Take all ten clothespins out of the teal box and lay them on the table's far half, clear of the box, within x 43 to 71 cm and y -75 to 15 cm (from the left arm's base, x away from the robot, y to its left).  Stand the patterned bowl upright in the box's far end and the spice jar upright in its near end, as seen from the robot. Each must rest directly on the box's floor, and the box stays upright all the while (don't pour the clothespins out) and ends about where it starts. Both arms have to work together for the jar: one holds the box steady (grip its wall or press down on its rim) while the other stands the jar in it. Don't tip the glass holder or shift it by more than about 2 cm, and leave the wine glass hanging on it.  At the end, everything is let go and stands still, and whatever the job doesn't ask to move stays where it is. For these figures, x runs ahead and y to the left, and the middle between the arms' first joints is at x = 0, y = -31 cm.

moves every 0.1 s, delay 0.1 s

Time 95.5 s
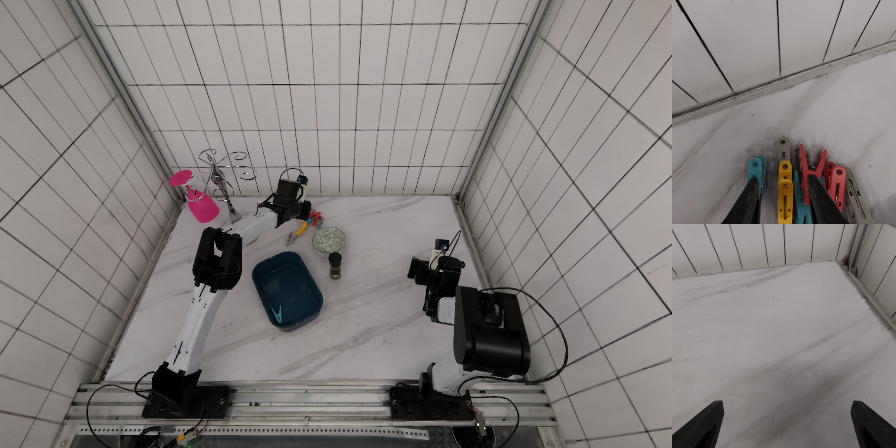C549 R574699387507545589599506489093 L472703452529562573593500463032

L506495503503502499500
L505498501
L503499500
L502500499
L501501499
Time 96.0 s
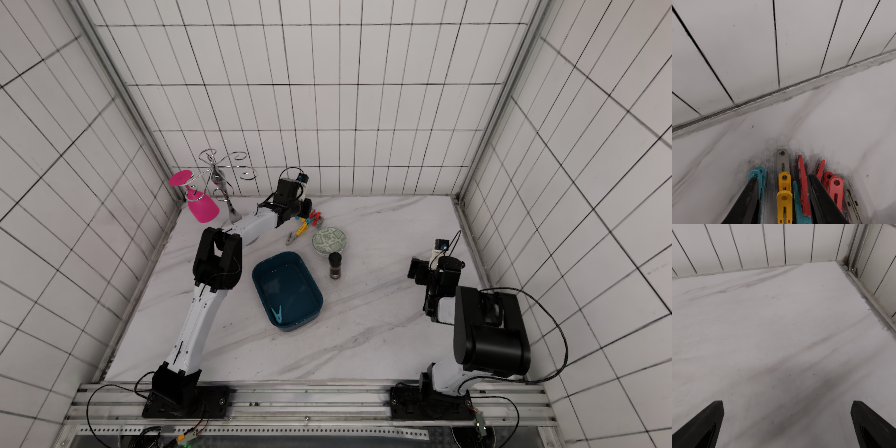C549 R574699387507545589599506489093 L473702454530559574592500462032

L501502499
hold
hold
hold
hold
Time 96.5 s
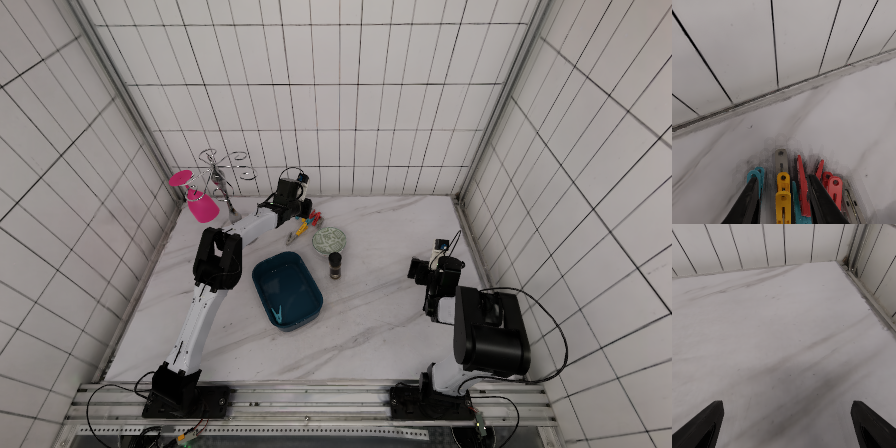C549 R574699387507545589599506489093 L473702453531560574592500462032

hold
L505501482493498499500
L511500465487496497500
L512497439478492495500
L512484419473489493500
L507465412473485493500
L500457412475482493500
L489466411474480496493
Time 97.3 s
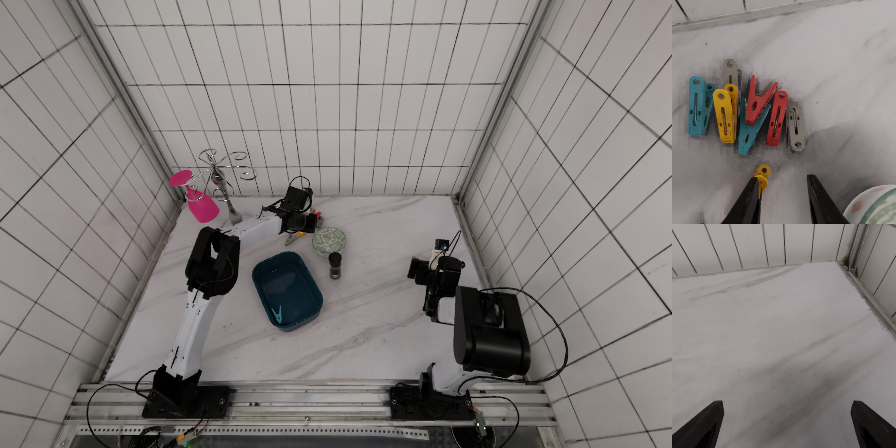C549 R574699387507545589599506489093 L480700424529579553595482474030

L481482406472479499493
L474492404471479502491
L470495402472479504495
L469490408474479505494
L468486414477479504500
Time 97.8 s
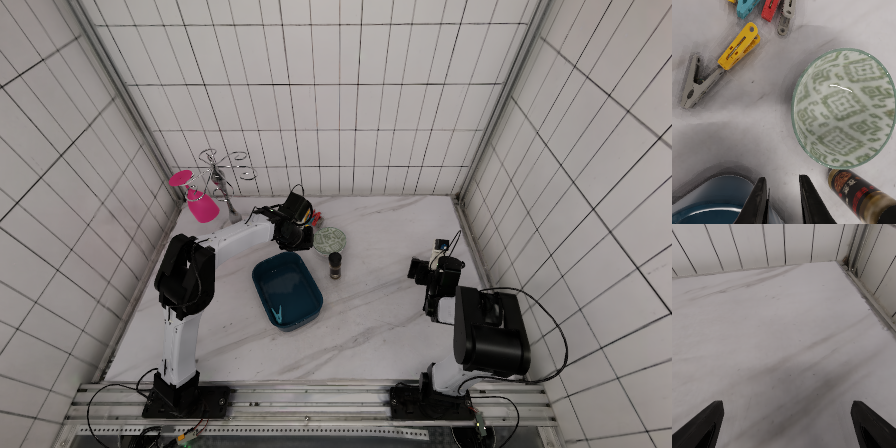C549 R574699387507545589599506489093 L475697394521592532598478498019

L464487414478479507500
L459491409478479509500
L459495414479481511500
L459497421480482512500
L464499440485486511500
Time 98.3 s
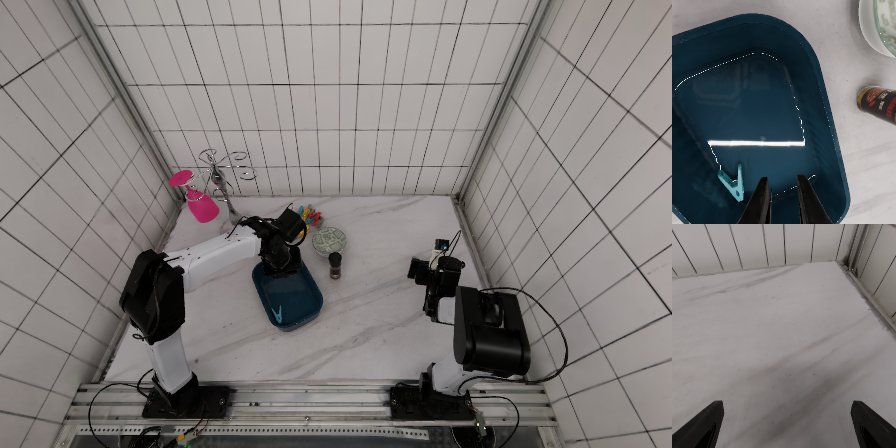C549 R574699387507545589599506489093 L465693366510598514597487521018

L469501454488489511500
L476500468492492508500
L481498477494495507500
L484496482496496506500
L485495484497497505500
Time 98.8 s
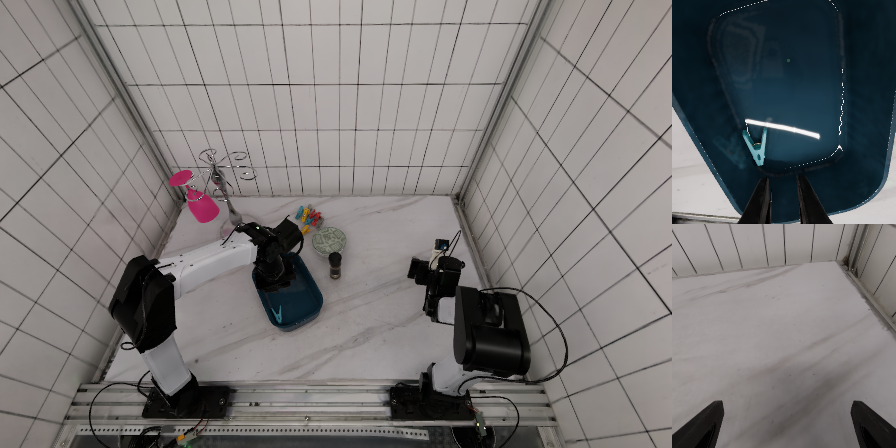C549 R574699387507545589599506489093 L461695359505600506595494530018

L486495485498498505500
L486495486498498505500
L487496487498499504500
L490497492499499504500
L494500495
